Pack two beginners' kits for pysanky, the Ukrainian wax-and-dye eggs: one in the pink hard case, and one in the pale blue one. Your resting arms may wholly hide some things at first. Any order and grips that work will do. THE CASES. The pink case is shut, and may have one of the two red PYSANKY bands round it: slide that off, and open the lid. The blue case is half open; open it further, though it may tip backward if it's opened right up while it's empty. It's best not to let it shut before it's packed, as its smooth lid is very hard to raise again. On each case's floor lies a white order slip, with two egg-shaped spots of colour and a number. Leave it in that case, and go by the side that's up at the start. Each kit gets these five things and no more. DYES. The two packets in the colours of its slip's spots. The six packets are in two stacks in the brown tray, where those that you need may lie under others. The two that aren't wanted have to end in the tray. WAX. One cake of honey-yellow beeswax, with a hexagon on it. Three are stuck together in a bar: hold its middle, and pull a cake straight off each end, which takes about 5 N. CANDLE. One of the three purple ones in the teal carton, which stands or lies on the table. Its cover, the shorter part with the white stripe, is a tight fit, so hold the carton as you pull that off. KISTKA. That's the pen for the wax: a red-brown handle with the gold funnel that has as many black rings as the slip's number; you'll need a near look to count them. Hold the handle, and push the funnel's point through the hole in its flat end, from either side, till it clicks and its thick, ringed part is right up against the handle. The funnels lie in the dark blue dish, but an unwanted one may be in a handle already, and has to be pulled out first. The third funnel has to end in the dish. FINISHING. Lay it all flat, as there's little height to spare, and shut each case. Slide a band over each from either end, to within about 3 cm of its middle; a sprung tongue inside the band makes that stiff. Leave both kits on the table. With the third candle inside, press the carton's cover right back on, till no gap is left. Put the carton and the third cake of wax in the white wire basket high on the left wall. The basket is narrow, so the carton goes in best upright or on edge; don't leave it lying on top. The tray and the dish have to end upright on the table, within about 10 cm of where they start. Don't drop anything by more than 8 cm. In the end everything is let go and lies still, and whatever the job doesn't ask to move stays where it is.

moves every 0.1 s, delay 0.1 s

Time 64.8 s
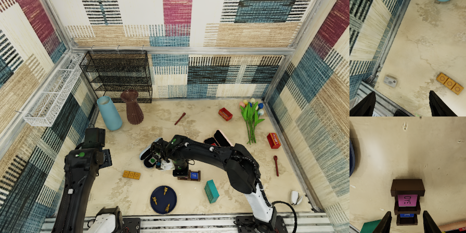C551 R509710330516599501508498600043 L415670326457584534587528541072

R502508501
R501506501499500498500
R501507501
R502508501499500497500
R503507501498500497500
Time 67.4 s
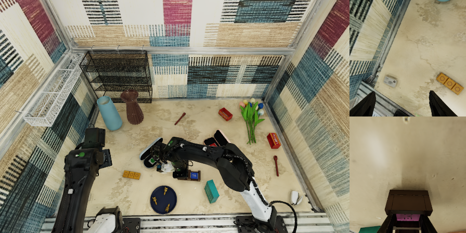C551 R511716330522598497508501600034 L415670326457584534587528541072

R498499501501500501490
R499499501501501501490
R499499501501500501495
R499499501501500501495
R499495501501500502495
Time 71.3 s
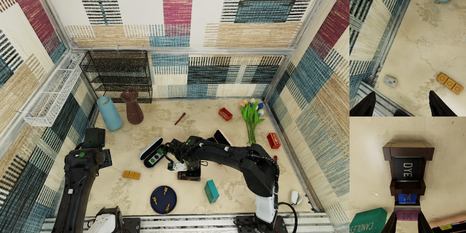C551 R523709329515599501508498600029 L415670326457584534587528541072

R500510502498500497500
R500510501498500497500
R499512501498500496500
R499515501497500496500
R499517501497500495500
R498515501497501496500
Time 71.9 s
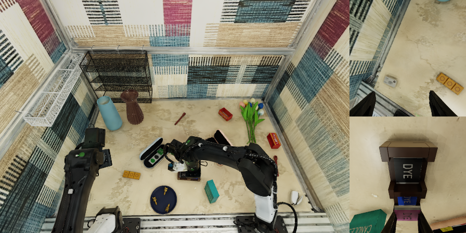C551 R523711329517599500508499600029 L415670326457584534587528541072

R497513502498500496500
R497510502498501498500
R497508502
R498507502
R498507502
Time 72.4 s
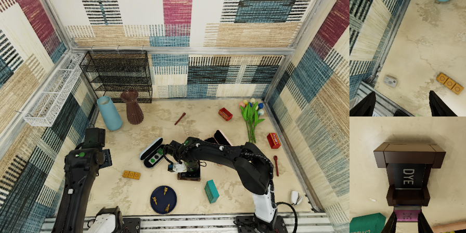C551 R523713329519598498508500600029 L415670326457584534587528541072

R498507502
R498507501
R498506501
R499503500
hold
hold
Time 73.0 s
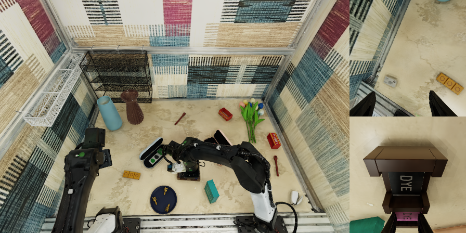C551 R523715330520598498508501600029 L415670326457584534587528541072

hold
hold
R501500500500500499514
R501500500500500499512
R502500499500500499507
R504500498
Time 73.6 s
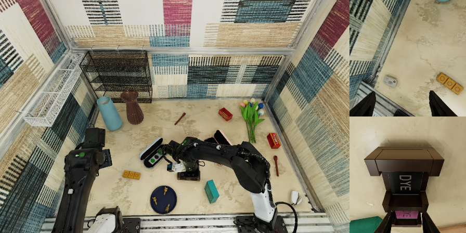C551 R522715330520598498508501600041 L415670326457584534587528541072

R505496497499500498500
R505492496498500497500
R495482499500500502500
R485473504502500507500
R476472505505500514500
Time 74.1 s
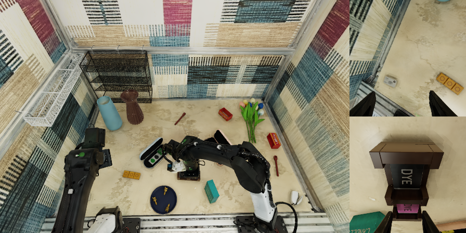C551 R522712330521598497508501600041 L415670326457584534587528541072

R471472503506499519500
R473476499506499520500
R474480498505498519500
R479486496504498516500
R482491496503498513500
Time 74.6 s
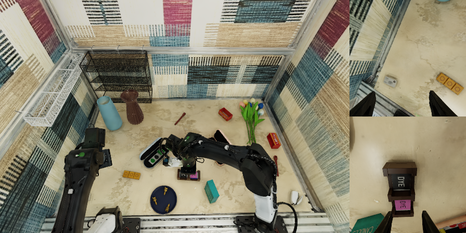C551 R515706332505600503509496600041 L415670326457584534587528541072

R483491495503498513500
R483489496504498514500
R484488496504498513500
R486487496503499511500
R487489497503499509500
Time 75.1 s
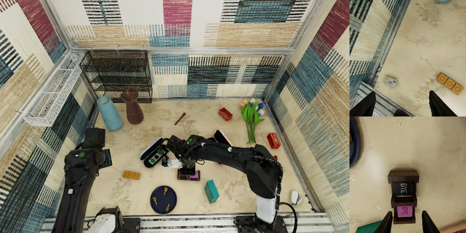C551 R513706331497600505508495600041 L415670326457584534587528541072

R490490497502499508500
R492490496502499507500
R493490496501499506500
R493490496501499506500
R494491497501499505500
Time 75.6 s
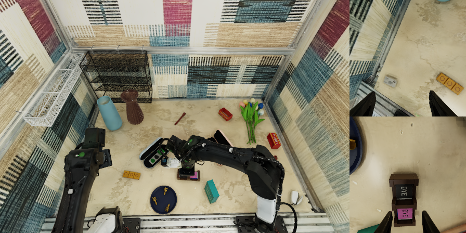C551 R511705331494600506508495600041 L415670326457584534587528541072

R496495498501499504500
R498499499
hold
hold
hold
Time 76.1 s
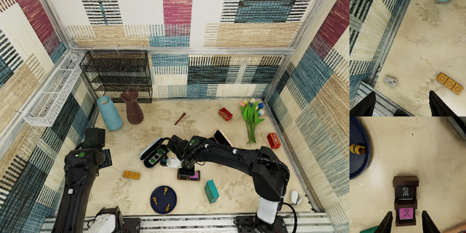C551 R510703330489599507508494600041 L415670326457584534587528541072

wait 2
R500504500499500498500
R500507501
R500516501498500496500
R500524501496500494500
R500524501496500494500
R499525501496500494500
R498520502497500495500
R498518503497500495500
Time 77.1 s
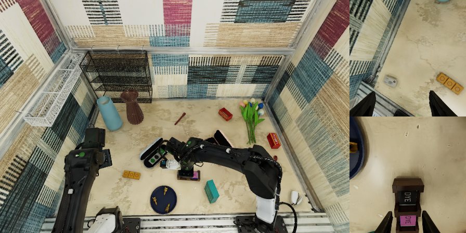C551 R510709330494600504507497600041 L415670326457584534587528541072

R497516503498500496500
R498514503498500496500
R498513503498500497500
R498514503498500496500
R499514502498500496500
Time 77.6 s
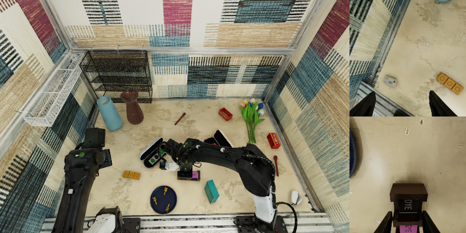C551 R510713330497600501507499600041 L415670326457584534587528541072

R499513503498500497500
R499512503498500497500
R498510503
R499509503
R499507502
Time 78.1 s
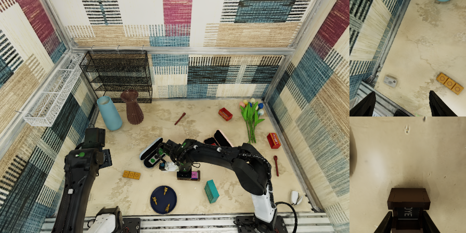C551 R510715330499600500507500600041 L415670326457584534587528541072

R499506502
R499506503
R499506502
R500506502
R502504501
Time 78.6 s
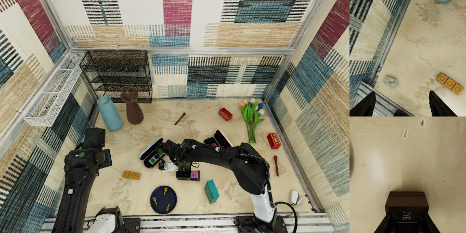C551 R509716331499600500507500600041 L415670326457584534587528541072

R502502501
hold
hold
hold
hold
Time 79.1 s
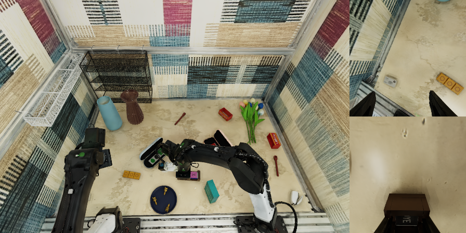C551 R509717331500600500507500600041 L415670326457584534587528541072

hold
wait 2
R500500500500500500495
R500500500500500500495
R500500500500500500490
R500500500500500500490
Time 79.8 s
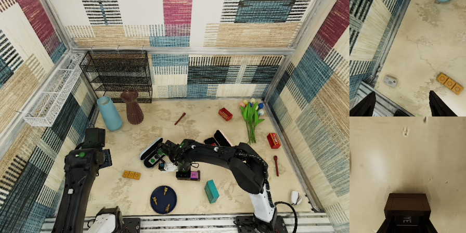C551 R509717330500600499507501600034 L415670326457584534587528541072

R500500500500500500490
R500500500500500500490
R500500500500500500495
R500500500500500500495
R500496500501500501495
